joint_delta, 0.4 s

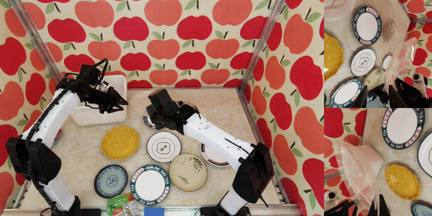R joints 43 91 84 -35 8 99, 349 -11 242, 63 39 -68, -59 -34 -74, 4. L joints -13 101 103 -63 37 -44, 383 114 259, 25 -67 -70, 27 -65 71, 33. Camera -140 -54 858, 64 0 -76, -1 -100 -1

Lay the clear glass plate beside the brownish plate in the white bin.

R500509495492506503496 L500500500500500500499
